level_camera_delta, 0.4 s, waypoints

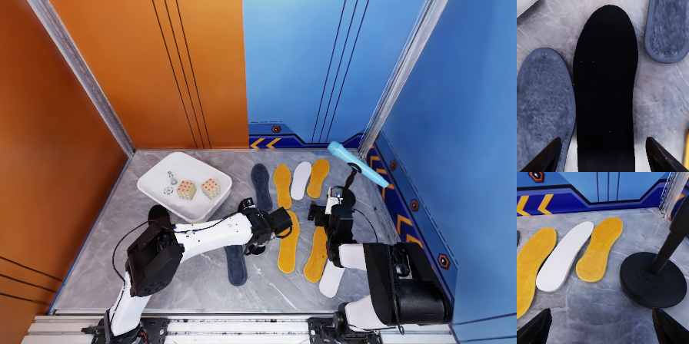R 249 708 442, 8 41 91, 100 1 -9, 92. L -24 741 353, -14 87 47, 96 1 26, 82. Camera 788, 0 76 65, 100 1 0

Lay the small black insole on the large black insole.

R500500500 L499526500499499500501
